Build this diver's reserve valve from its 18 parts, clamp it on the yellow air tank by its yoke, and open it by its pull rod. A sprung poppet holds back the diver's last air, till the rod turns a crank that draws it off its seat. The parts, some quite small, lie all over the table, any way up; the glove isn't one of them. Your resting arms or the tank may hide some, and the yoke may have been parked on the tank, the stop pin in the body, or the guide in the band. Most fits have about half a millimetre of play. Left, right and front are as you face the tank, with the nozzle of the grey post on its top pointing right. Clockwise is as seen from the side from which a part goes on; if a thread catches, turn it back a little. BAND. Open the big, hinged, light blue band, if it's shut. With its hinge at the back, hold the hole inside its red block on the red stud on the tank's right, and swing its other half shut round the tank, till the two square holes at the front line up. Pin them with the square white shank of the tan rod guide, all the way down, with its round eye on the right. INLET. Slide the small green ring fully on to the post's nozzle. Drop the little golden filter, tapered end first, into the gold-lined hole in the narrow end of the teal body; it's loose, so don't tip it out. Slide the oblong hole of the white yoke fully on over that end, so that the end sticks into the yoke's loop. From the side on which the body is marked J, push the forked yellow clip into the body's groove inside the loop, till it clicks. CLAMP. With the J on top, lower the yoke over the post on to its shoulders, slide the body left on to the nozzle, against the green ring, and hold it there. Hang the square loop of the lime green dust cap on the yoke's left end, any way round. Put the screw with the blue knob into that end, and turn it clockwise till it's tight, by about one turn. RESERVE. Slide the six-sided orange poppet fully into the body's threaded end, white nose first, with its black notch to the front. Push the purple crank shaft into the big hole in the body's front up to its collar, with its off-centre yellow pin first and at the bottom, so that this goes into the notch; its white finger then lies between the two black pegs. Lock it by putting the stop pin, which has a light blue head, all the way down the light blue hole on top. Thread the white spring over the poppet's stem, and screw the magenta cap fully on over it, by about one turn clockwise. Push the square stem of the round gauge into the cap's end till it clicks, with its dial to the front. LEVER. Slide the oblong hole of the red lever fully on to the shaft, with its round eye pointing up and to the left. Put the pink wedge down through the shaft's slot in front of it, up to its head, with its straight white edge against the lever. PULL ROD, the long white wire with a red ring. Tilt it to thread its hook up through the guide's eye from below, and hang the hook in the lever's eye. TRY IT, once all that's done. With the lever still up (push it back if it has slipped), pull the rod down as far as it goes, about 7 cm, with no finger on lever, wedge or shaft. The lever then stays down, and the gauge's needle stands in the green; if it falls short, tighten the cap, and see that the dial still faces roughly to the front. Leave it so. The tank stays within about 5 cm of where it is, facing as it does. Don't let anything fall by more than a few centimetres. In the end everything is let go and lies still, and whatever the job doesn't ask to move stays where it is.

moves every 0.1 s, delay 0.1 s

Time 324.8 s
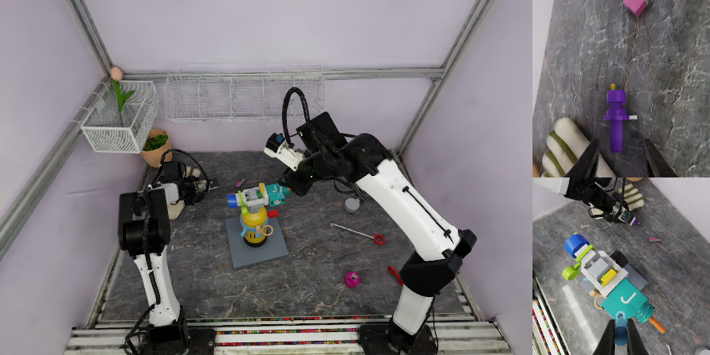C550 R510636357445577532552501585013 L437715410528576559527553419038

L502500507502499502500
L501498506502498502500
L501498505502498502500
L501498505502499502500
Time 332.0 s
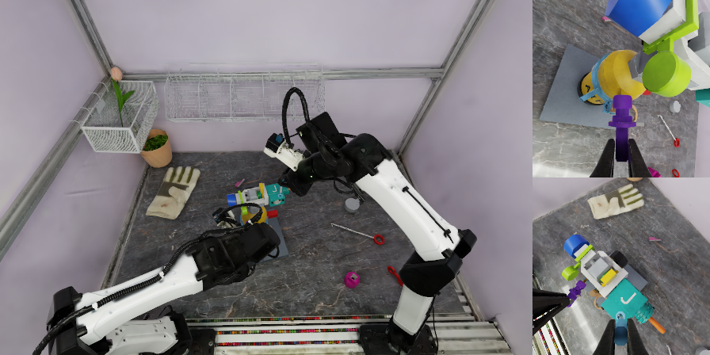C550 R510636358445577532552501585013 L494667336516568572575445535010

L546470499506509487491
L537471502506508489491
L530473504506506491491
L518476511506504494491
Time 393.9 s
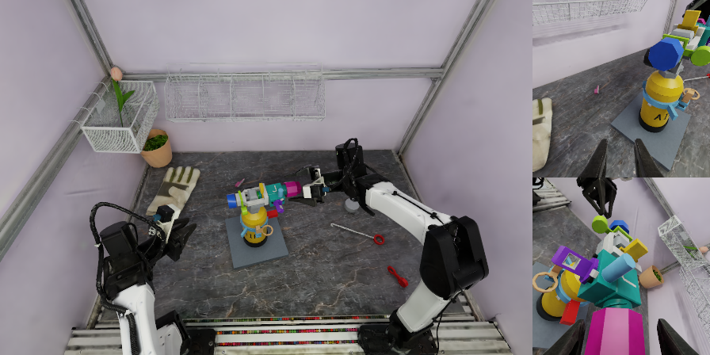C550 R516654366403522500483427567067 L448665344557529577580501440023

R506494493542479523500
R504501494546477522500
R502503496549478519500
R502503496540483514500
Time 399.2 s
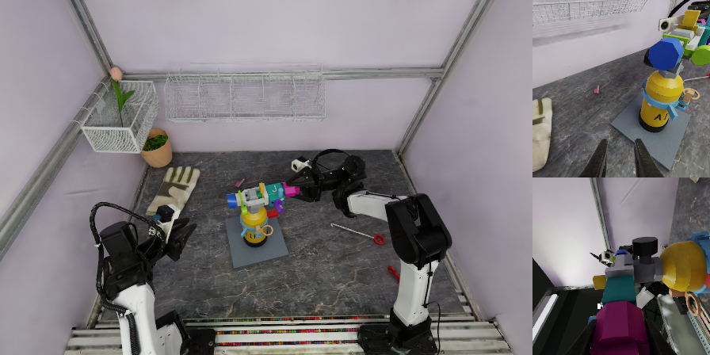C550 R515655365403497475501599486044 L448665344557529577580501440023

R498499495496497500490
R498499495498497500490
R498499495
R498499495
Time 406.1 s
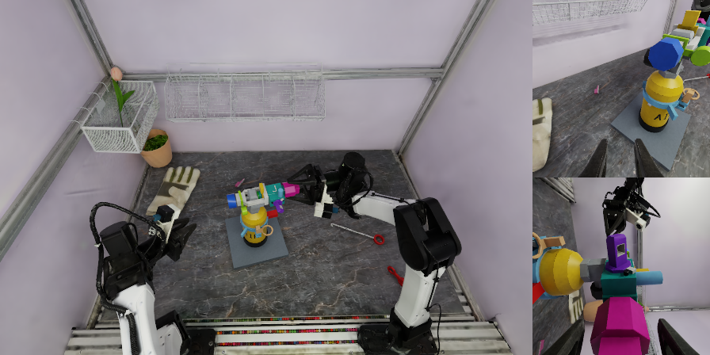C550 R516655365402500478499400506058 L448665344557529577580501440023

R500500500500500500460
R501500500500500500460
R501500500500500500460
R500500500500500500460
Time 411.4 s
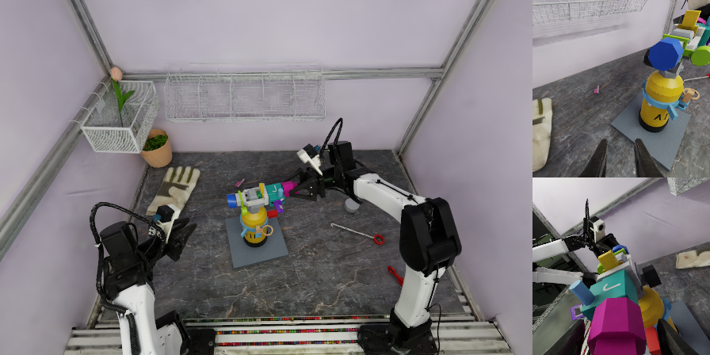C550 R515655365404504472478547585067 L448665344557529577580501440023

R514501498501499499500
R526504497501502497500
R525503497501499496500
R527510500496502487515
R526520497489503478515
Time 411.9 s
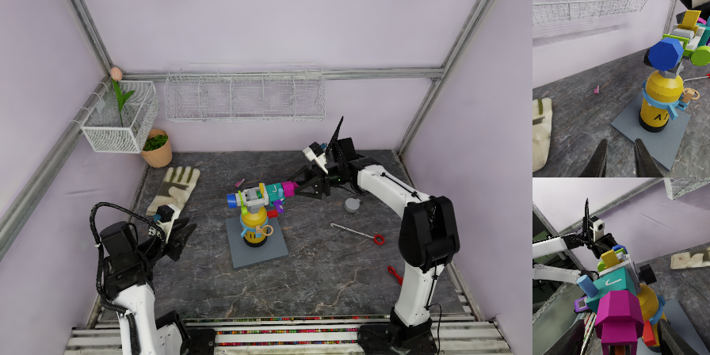C550 R519654367403506475480543588071 L448665344557529577580501440023

R531523493486507472507
R535520490487509470500
R540518492488514469500
R541512493489516468500
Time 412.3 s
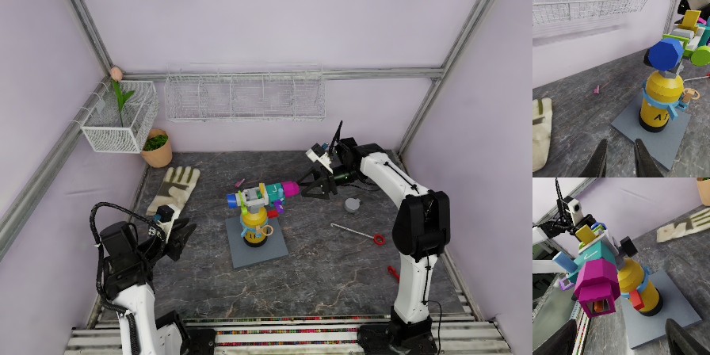C550 R527661369406527480497553585082 L448665344557529577580501440023

R550512495487524464500
R557516499485531460500
R566522503482540458500
R571524507482546458500
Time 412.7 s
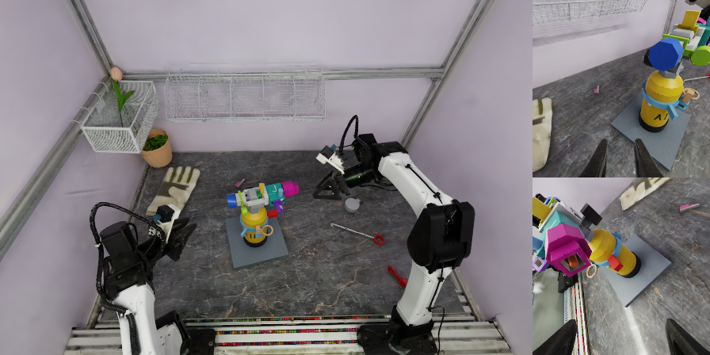C550 R540665369418557496535556575082 L448665344557529577580501440023

R571525510484551460500
R570525511486553462500
R567525514489556465500
R565525517492559467500
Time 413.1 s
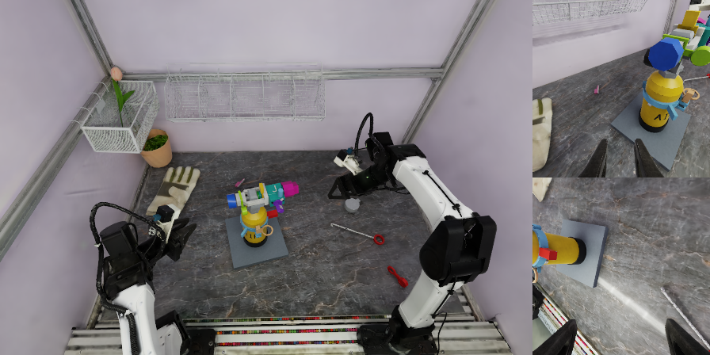C550 R559672372450585515582541539082 L448665344557529577580501440023

R560526520497562470500
R556525522501564472500
R543529526508564473500
R534534530513564474500
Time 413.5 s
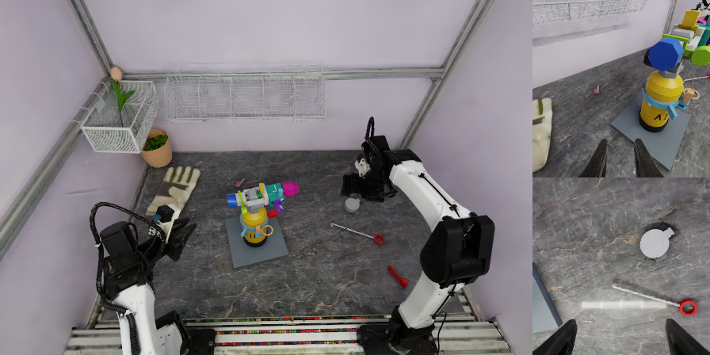C550 R574681377490596526598514485082 L448665344557529577580501440023

R525543531518562475500
R522545530524559476500
R519540523525549479500
R516533518525539482500
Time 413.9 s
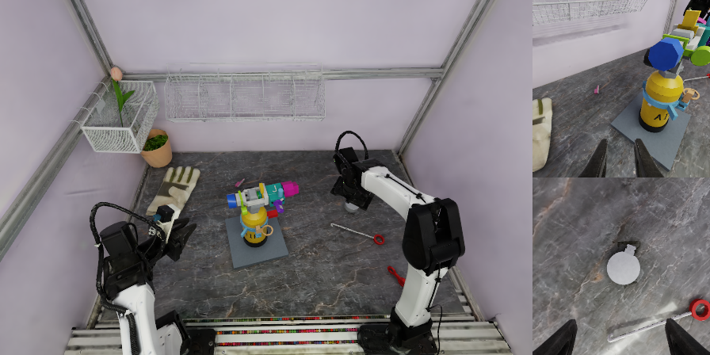C550 R577697385529590531578497437082 L448665344557529577580501440023

R519526513520528487500
R521522510515520490500
R519512506509512493500
R515504503506508494500
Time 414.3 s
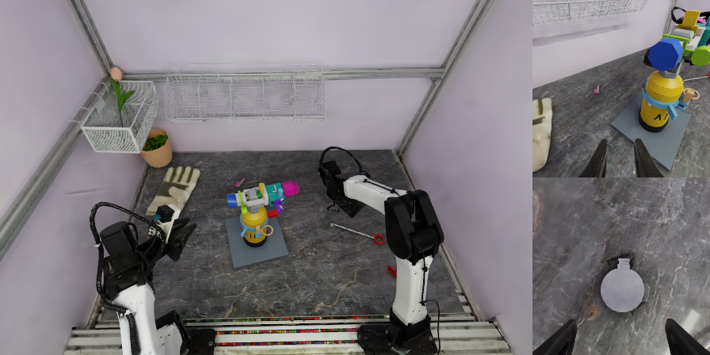C550 R579707389547581535559501419082 L448665344557529577580501440023

R512499500504505495500
R512499498502504495500
R512500496500503495500
R512500495500502495500
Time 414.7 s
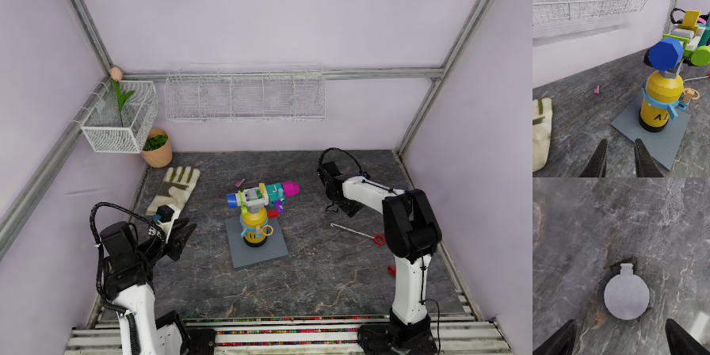C550 R579708390548579537556504417082 L448665344557529577580501440023

R510500496499502495500
R508500497499501497500
R504498500
R502499499
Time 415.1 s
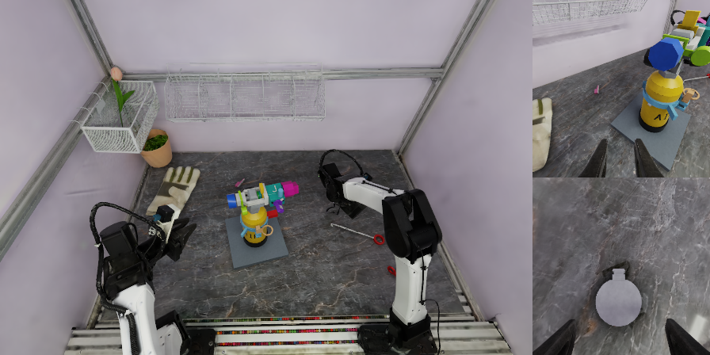C550 R582708389552577536555502417082 L448665344557529577580501440023

hold
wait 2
R503505503498500499500
R506510507497501498500
R505510508498501498500
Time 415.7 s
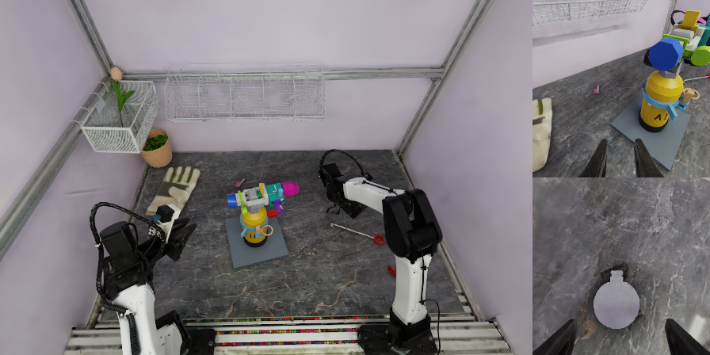C550 R583709389553577535555501416082 L448665344557529577580501440023

R505512509
R504510507
R502508508
R502509508
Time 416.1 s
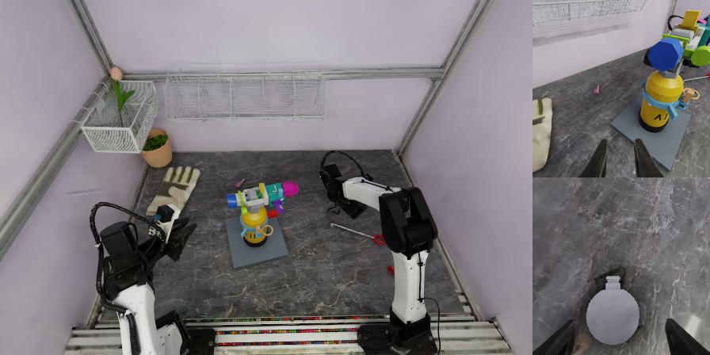C550 R585712390554577533553498416082 L448665344557529577580501440023

R502511507
R502511506
R502512505
R503513504
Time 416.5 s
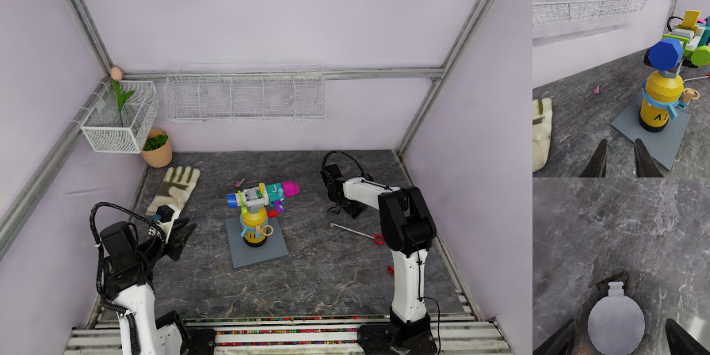C550 R586714392554577533553499415082 L448665344557529577580501440023

R502514504
R502512503
R500509503
R499506502
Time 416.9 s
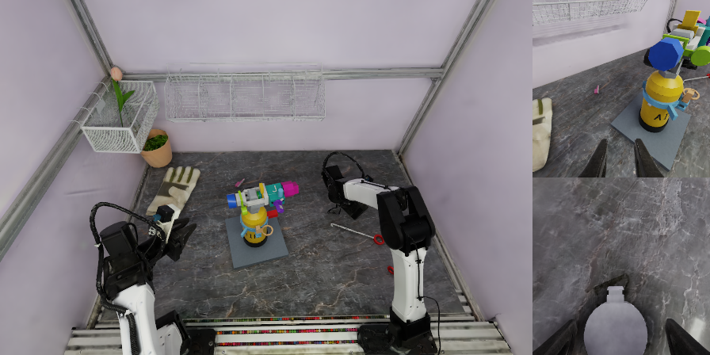C550 R587716392555577533553499415082 L448665344557529577580501440023

R499506502
R499506502
R499506502
R499505501
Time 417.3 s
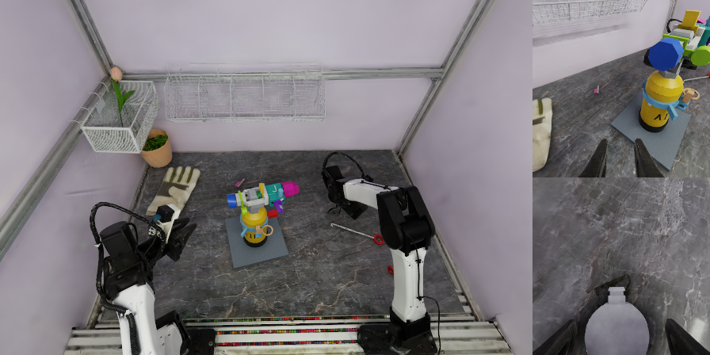C550 R587716393555577534554499416082 L448665344557529577580501440023

R499504500
hold
hold
hold
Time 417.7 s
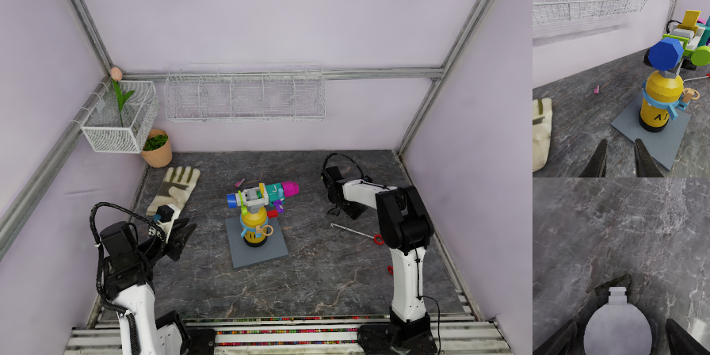C550 R587717393555577534554499416082 L448665344557529577580501440023

hold
R497501500499499500500
R494502500499498501500
R494502500
R495501500
R496500500
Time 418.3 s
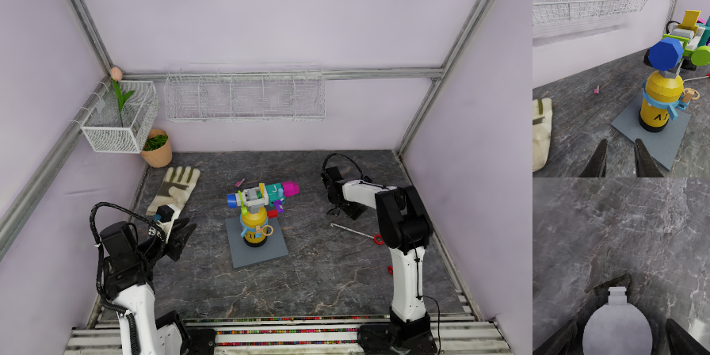C550 R587718393555577534554498416082 L448665344557529577580501440023

R496500500
R496500500
R496501500
R496500500
R496500500
R497500500
R498499500
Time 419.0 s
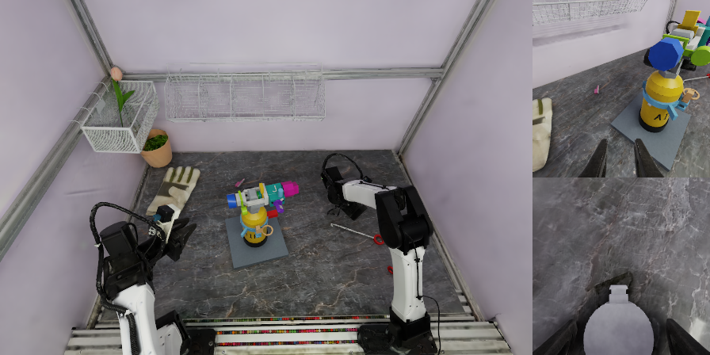C550 R586718393554577534555499416082 L448665344557529577580501440023

hold
hold
hold
R500499500500500500460
R500499500500500500460
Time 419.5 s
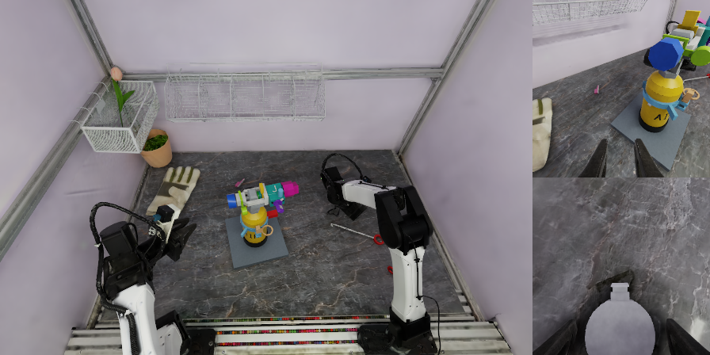C550 R586718393553577534555499417072 L448665344557529577580501440023

R500499500500500500460
R500499500500500499460
R500499500500500499460
R500499500500500499460
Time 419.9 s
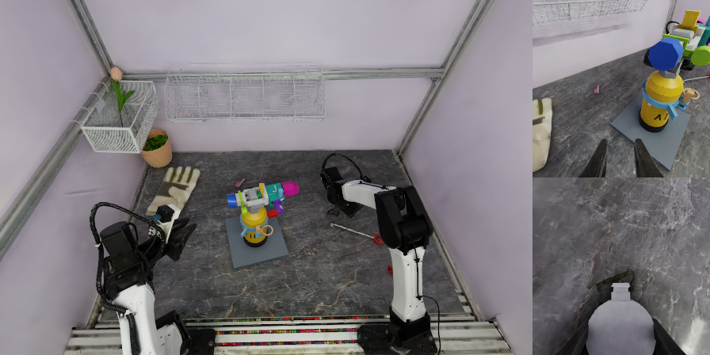C550 R586718393553577534555499417054 L448665344557529577580501440023

R501490498499500499490
R501481496498500499490
R501473498
R500465502501500500490
R499467506504500501490
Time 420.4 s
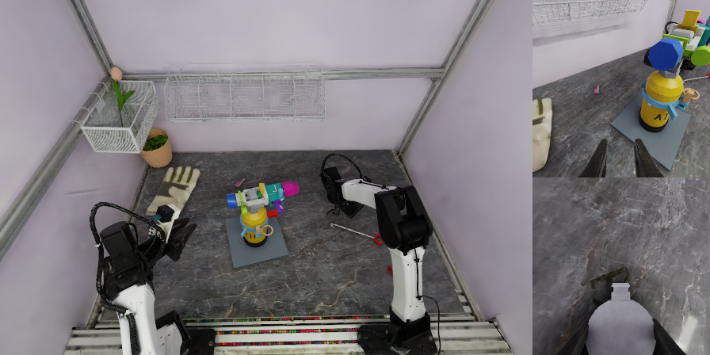C550 R586717391554578531555494417054 L448665344557529577580501440023

R499471506505500501490
R499477505504500501490
R500481505504500501490
R499481506504500501490
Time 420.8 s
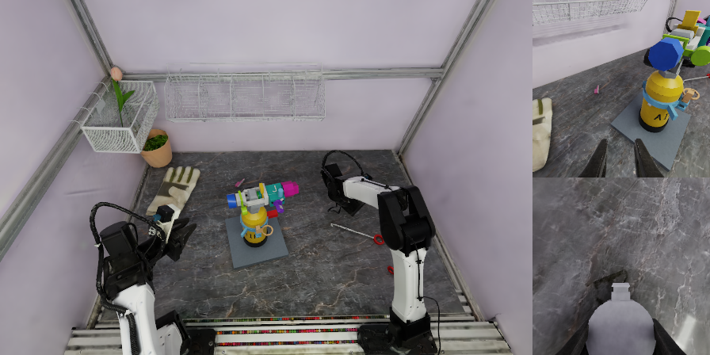C550 R586714391554578531555495417054 L448665344557529577580501440023

R499481506504500501490
R499483506504500501490
R500488504503500501490
R501495501
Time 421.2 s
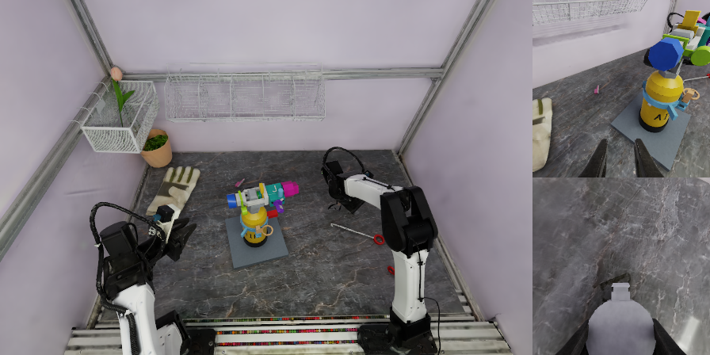C550 R585710393553578533555498417054 L448665344557529577580501440023

hold
R501502500
R501502500
R501502500
R501502500
R501502500
R501502500
R500502500
R500502500
R500502500
hold
R500502500
R500502500
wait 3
R497492497497497500490 L507493500507505504500
R494483493493494500490 L513487501514509509500
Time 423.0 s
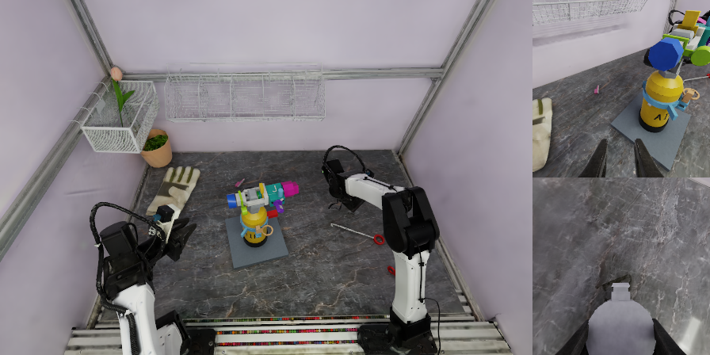C550 R585709393553578534556498417054 L448665344557529577580501440023

R482464490491486502490 L525479500524517515514
R471448488490478504490 L533473498532523520514
R457432482490469506490 L542470494540527522507
R449423478491462508490 L546468490545530522500
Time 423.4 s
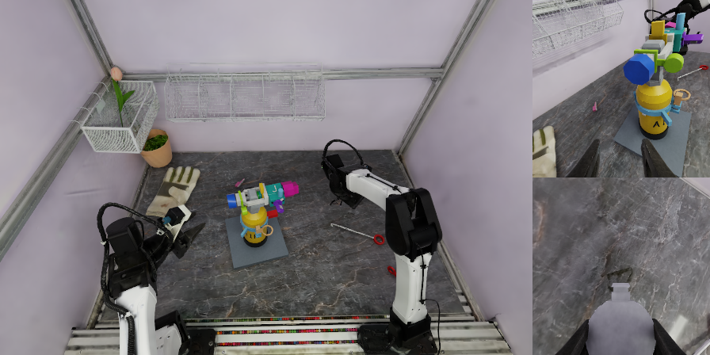C550 R581700392547581534566493425054 L456659344566522572567524430036

R446426470491458508490 L548468483548530521500
R447432463491455507490 L548466479551530520500
R448439456491452505490 L547468472552528517500
R448442451493450504490 L546469468553527515500
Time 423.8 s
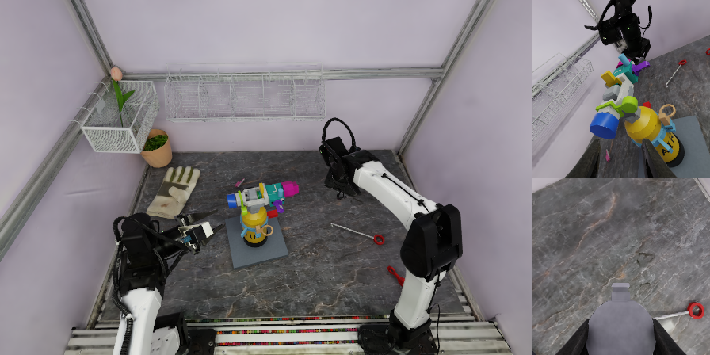C550 R564676385524586545591497458054 L473650339584509553535566434036

R448445446495449504490 L543473466552524511500
R448446442497448504490 L542475467550522508500
R449451439499448504490 L537479468543518505500
R450456437500448504490 L532481471536515502500
